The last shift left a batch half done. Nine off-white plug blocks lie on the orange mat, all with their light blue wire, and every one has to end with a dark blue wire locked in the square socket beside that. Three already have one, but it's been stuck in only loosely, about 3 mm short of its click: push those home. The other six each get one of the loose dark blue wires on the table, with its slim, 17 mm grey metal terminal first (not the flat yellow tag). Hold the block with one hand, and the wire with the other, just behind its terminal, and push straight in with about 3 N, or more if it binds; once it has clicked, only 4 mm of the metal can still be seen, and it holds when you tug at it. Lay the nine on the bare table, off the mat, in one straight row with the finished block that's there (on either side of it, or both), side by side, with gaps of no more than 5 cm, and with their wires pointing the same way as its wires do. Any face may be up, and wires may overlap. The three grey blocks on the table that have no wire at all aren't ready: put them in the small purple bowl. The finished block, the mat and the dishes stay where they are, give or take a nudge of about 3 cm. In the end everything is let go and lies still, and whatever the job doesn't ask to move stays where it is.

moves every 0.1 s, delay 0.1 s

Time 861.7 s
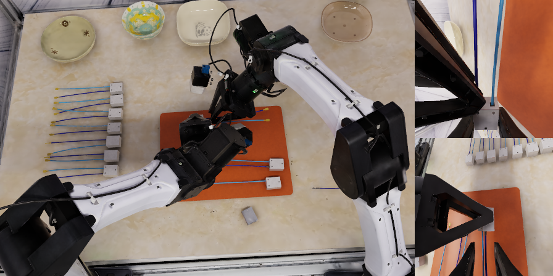C568 R496690338434571475492526596025 L486694337491556582504583444024

R500502500
R500502500
R500502500
hold
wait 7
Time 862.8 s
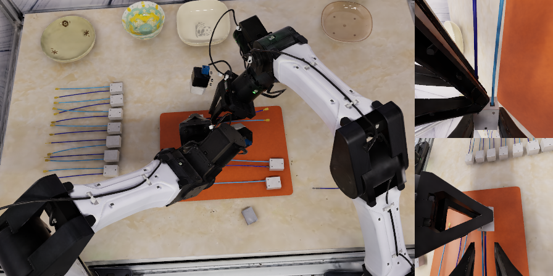C568 R496691338435571475492527596025 L486694337491556582504583444024

hold
R500499500501500500475
R500499500501500500475
R500499500500500500492
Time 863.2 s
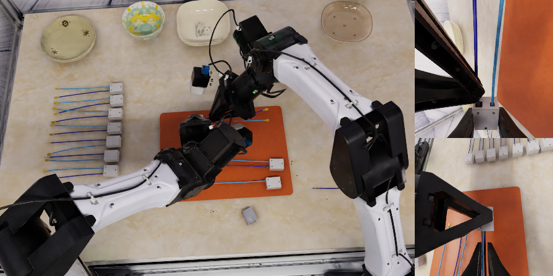C568 R496691338435571475492526596004 L486694337491556582504583444024

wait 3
R498499500500501501500
R496498500
R493497499500500503500 L505498500500502498490
R490495498501499505500 L511497500500503496490
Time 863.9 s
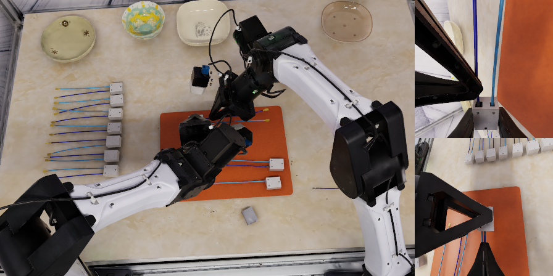C568 R496691338435571475492527596001 L486694337491556582504583444024

R487493497502498506500 L516496500500505494490
R484491496502497507500 L521494500501506492490
R484490496502497507500 L520493501501505492490
R485490497502498507500 L520493501501505492490
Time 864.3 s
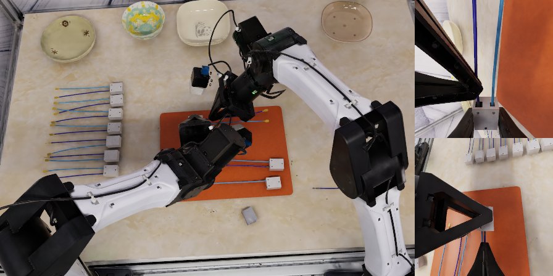C568 R495691338434571474492527596001 L485695337490556582503582444024

R485490497502498507500 L521493501501505492490
R485490497502498507500 L521493501501505492490
R485490497502497507500 L520492501501505492490
R485489497502497507500 L520492501501505492490
R489491498502498505500 L515493501501504494490
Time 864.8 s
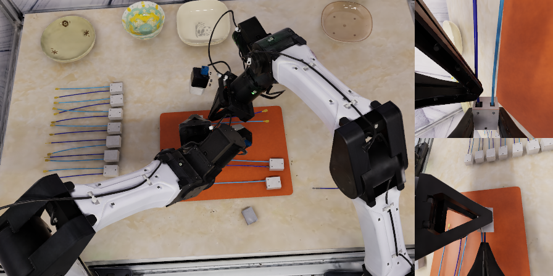C568 R495692338434571475492527596001 L485695337490557582503582444024

R492493498501499504500 L510494501501503495490
R495494499501499503500 L507495501501502497490
R497495500 L504496501501501498490
R499496500501500501500 L502496501501500499490
R500497500 L499497501
R502498501501500500500 L496498501501499501490
R503498501 L495498501
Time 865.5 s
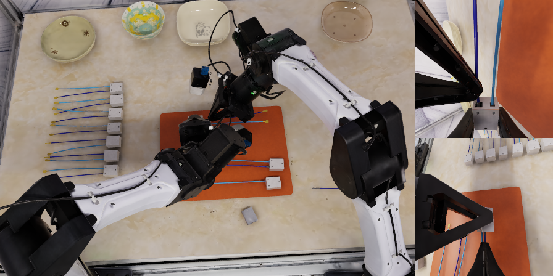C568 R495692338434571474492527596001 L485695337490557582503582443024

R503497501 L496498501
R503497501 L496498501
R503497501 L496498501
R503497501 L496498501
R503497501 L496498501
R503497501 L496498501
R503498501 L496498501
R503498501 L496498501
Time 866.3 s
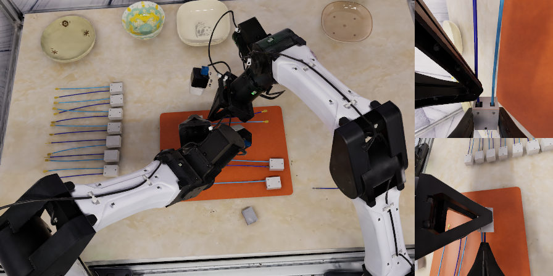C568 R495692338434571475492527596001 L485695337490556582503583444024

R503498500 L496498501
R503498500 L496498501
R503498500 L496498500
R503498500 L497498500
R503498500 L497498500
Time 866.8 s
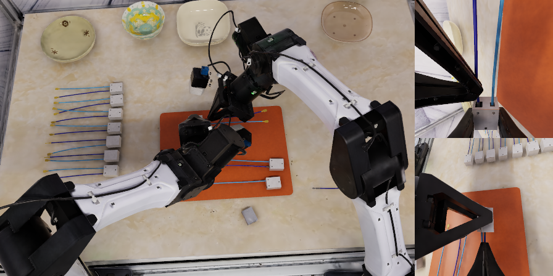C568 R495692338434571475492527596001 L485695337490556582503583444024

R503498500 L497499500
R502499499 L498500500
R502500500 L498501499
R502501499 L498502499
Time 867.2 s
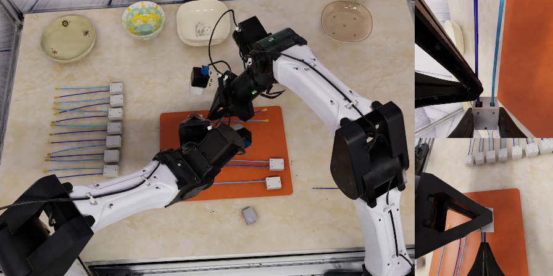C568 R495691338434571475492526596001 L485694337491556583503583444024

R502501500 L498502499
R502501500 L498502499
L499502499
L499501499
L498502499
R500500500499501500514 L500501499
R498499499499500500513 L502500499499500500490
R498499499499500500510 L502500499
hold
R508488504 L502498501
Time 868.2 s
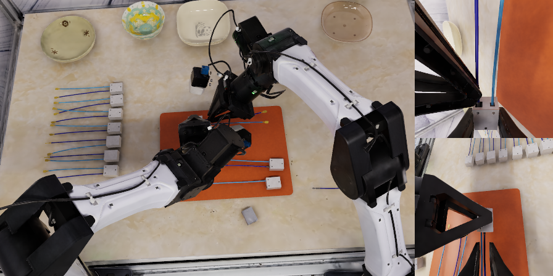C568 R495691338433570475491526596013 L485695337491557582502582443024

R516476507 L502498502
R518473508 L502497502
R523488503500500497528 L497497499499495492490
R524506495499500493528 L492497496497490485490
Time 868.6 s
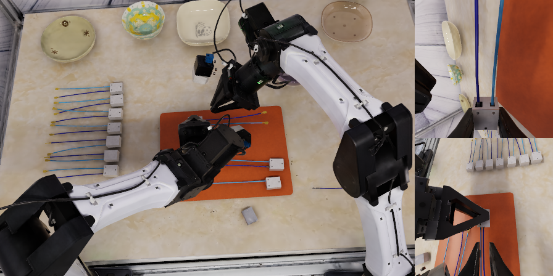C568 R498683341432570477492523597019 L485695336491557581503582443024

R523515489499499490515 L488497493495486480490
R524515491501499488500 L485497490494484477490
R525513493503499488500 L481500490493482477490
R527514495504500488500 L478505488491481478490
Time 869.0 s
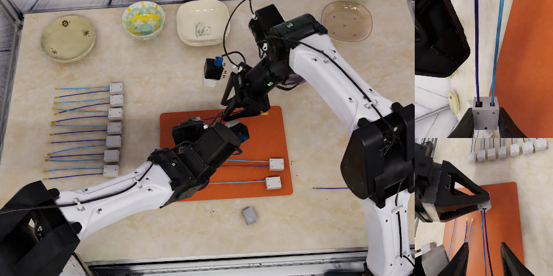C568 R503684338437573476493525596041 L484693334493561579524578442024

R528515495504500487500 L478507487490480479490
R528516496504500487500 L477507488490479479490
R527516498505500487500 L477507487491479479490
R527517498505500487500 L477507486491478480490
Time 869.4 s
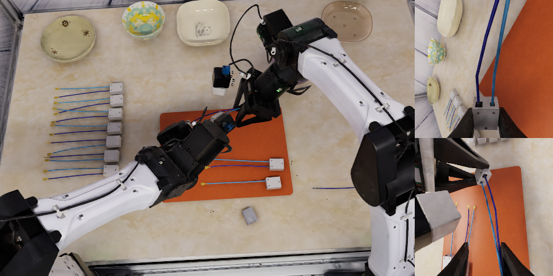C568 R510686335443579478495524597041 L479693331493568573550566444024

R528516499505500487500 L478507486490478480490
R528516500505500487500 L478506486490478481490
R527516500505500487500 L478507486490477481490
R527516499505500487500 L478507485490477482490
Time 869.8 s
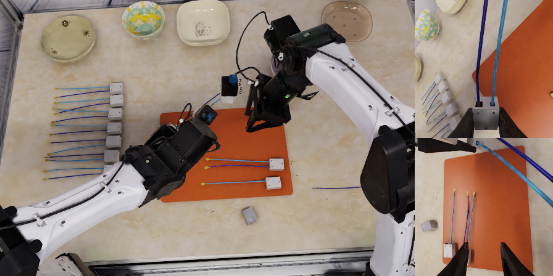C568 R516689333451585480498521598041 L474693328494574567573549453024

R526516498505500487500 L478508485490477483490
R524515497505500487500 L478508485490477483490
R522516497505500487500 L478508484490476484490
R520516496505500487500 L478507484490476484490
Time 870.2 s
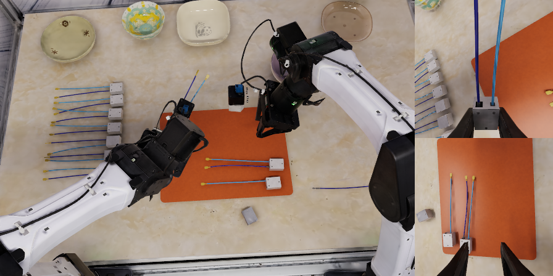C568 R522691331459590483500518598041 L469693325495580560590530468024

R517517495505500487500 L478507484490476485490
R515517494505500486500 L477508484489475485490
R512516493505500486500 L478508484489475486490
R510516492504500486500 L478508483489475487490
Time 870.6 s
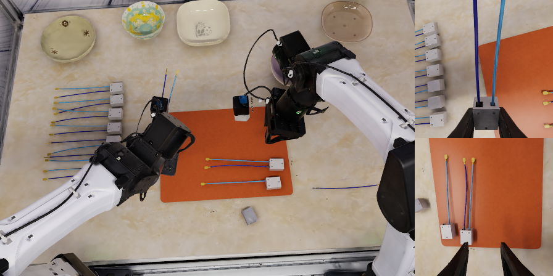C568 R527695328468594487501514599041 L464693321496585553599512489024

R510516492504501487500 L479508482489475487490
R511517492504502487500 L479507482489475488490
R511517492504502487500 L478508482489474488490
R510516493505502486500 L478508482488474489490
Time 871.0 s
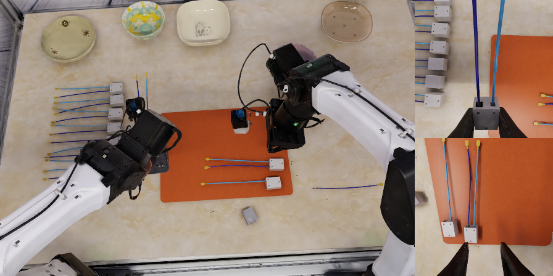C568 R528698324477597489501512599041 L459693318497589546599497512024

R510515493505502486500 L478508482488474490490
R511515493505502486500 L479507482488474490490
R511515493505502487500 L480506482489474491490
R512515493505502487500 L480505482489473491490
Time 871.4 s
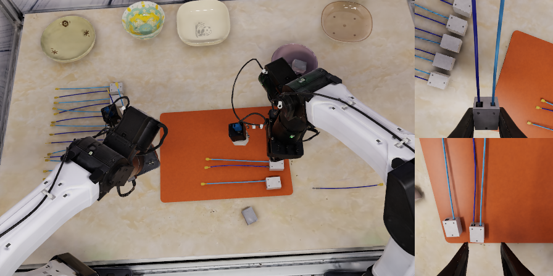C568 R530701320486599492502508600041 L454694314497593537592488538024

R511515493505502487500 L480505482489473492490
R511515493506502486500 L480505482489473492490
R509511497505502489500 L480504482489473493490
R508508500504502492500 L481503482489473493490
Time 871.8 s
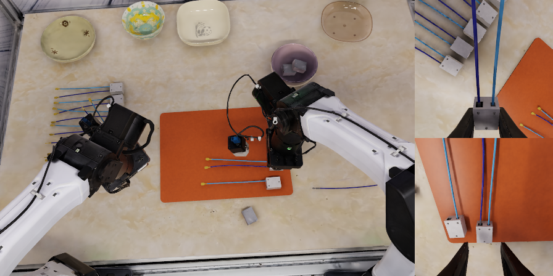C568 R531705316495600495503505600041 L450694311498596529577483562024

R507505505503502494500 L481503481488472494490
R507505504503502495500 L481502481488472494490
R507505503502501495500 L481501482488472495490
R506505502502501495500 L482500483489472495490
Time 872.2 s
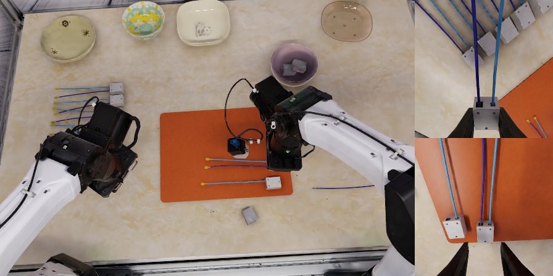C568 R532705316497600497504503600041 L445695307499598520556484582024

R505504501501501496500 L483499483489473496490
R503504500 L483499483489473496490
R501503500 L483498482489472497490
R500503499 L482499482488472497490
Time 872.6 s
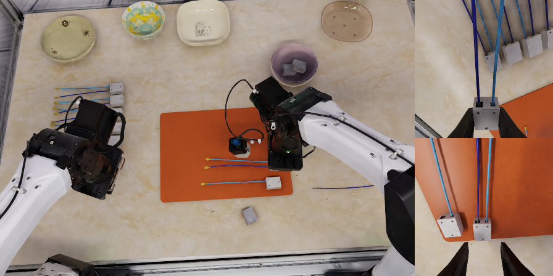C568 R533705317500600499505501600041 L440695304500599512530488595024

R500502499 L483499481488472498490
R500502499 L482499480487472499490
R500503499 L489515483489482500490
R500502499 L495530486491490500490
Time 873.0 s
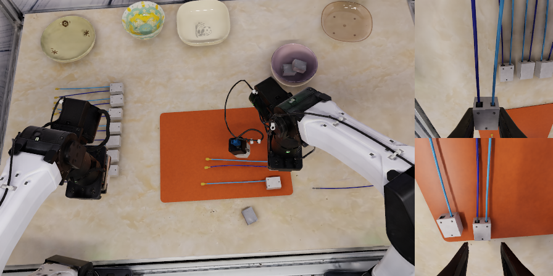C568 R533705317501600500505500600041 L436695302501600506503494600024

R500502499 L500541487493498501490
R500502499 L500540490494500501490
R500502499 L500532498
L501526504
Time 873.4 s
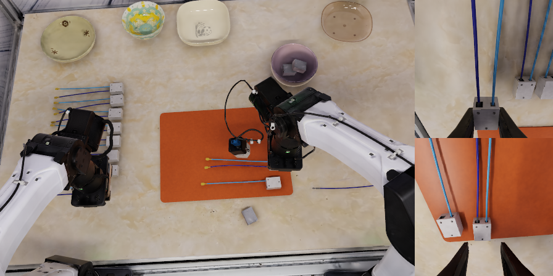C568 R533706317501600499505501600041 L435704299500600500498500600024

L500520502
L499517501
L499515500497500500490
L498515499496500500490
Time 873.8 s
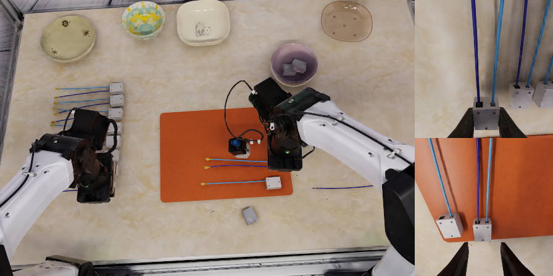C568 R533706317501600499505501600041 L436709302501600503498497600024

L498514498495501501490
L497513498495501501490
L497511498495500501490
L497509499496500501490
